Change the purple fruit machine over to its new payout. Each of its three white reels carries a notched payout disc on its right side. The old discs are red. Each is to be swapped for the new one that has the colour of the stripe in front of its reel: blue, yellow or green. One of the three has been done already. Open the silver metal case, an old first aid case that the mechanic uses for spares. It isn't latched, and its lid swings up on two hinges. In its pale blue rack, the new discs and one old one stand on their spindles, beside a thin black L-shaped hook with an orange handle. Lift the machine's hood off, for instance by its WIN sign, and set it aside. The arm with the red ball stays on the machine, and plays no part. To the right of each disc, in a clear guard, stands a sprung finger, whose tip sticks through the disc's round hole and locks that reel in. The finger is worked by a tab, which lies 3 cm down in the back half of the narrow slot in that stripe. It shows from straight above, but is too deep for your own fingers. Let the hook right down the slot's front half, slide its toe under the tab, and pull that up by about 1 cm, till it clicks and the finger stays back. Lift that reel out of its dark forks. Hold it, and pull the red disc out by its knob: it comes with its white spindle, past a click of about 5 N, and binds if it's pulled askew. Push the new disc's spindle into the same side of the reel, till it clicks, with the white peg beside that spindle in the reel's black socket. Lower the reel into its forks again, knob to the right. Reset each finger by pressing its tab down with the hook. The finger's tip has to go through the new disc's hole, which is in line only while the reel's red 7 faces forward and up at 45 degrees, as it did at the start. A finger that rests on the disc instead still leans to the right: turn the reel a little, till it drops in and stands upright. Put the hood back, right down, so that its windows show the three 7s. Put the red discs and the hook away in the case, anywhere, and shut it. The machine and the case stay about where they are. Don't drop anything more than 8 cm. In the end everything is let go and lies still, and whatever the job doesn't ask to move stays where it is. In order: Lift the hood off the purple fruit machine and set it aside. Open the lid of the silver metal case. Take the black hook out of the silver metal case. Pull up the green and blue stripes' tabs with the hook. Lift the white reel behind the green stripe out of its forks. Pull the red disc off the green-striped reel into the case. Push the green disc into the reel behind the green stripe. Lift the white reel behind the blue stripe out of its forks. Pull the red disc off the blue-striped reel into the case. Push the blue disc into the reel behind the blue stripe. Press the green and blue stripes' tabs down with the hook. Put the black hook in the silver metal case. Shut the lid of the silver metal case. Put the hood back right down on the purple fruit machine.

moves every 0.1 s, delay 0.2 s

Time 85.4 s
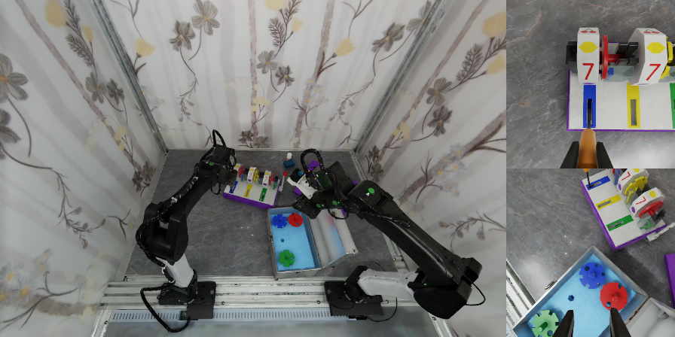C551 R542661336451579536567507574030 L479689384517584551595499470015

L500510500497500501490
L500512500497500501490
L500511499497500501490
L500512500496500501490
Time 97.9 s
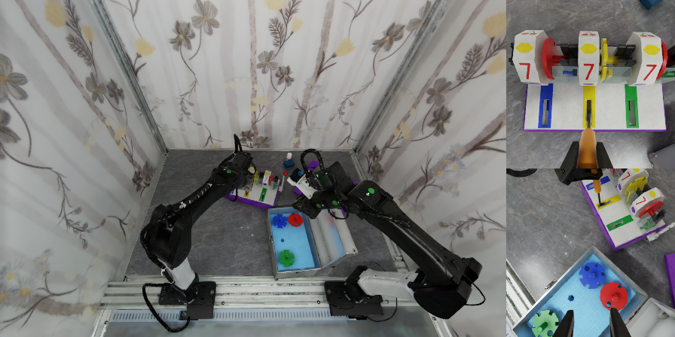C551 R542661336451579536567507574030 L496688377520582554595497470015

L501502503499500501490
L501503502
L501504501499500501490
L501502500
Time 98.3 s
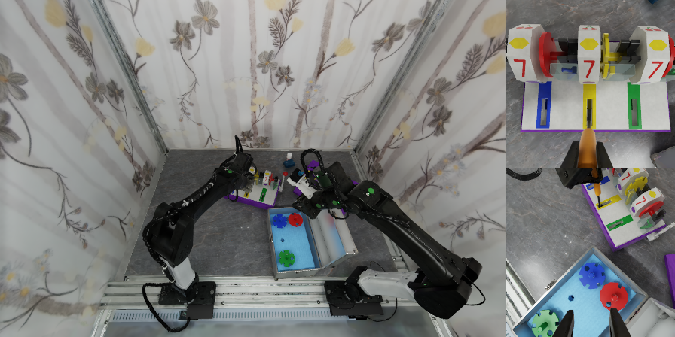C551 R542661336451579536567507574030 L496691378519583552595497470015

L501504500499501501490
L500506499498501501490
L500507499
L500508500498500501490
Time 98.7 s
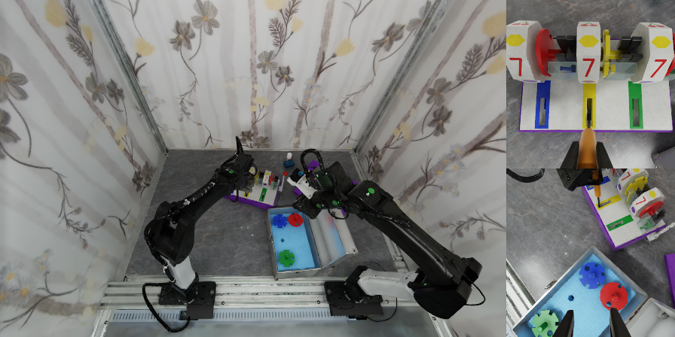C551 R542661336451579536567507574030 L497692378518584551595498470015

L501508500498500501490
L501508500498500501490
L501509501497500502490
L501509501497500502490
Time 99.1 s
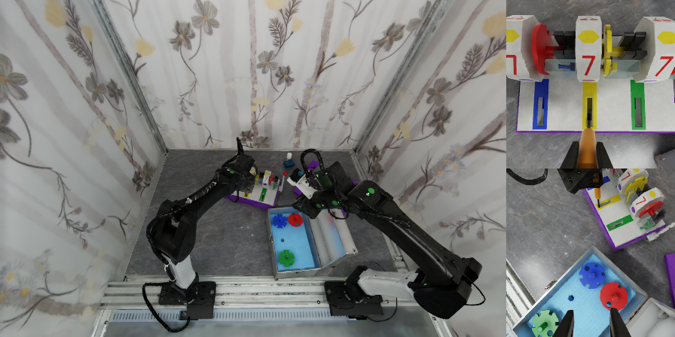C551 R542661336451579536567507574030 L497695378517585550595498470015

L501507501
L501505500
L501503500500501500490
L500503498503501499490
